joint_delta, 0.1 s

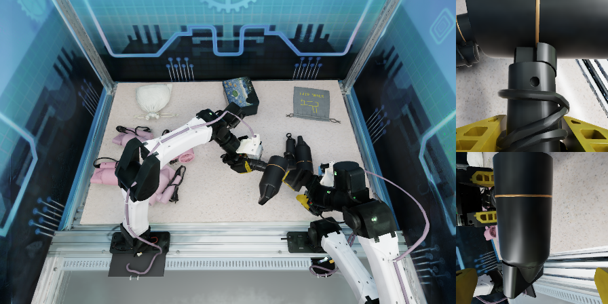R joints 15 25 47 -68 -29 58, 113 -191 223, 46 62 -64, -31 -56 -77, 90. L joints -44 112 93 -53 42 59, 229 -75 157, -31 -63 -71, -92 38 7, 43. Camera -172 -1 943, 50 0 -87, 0 -100 0

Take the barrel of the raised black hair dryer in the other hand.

R508499491528522505501 L500500499503498499457
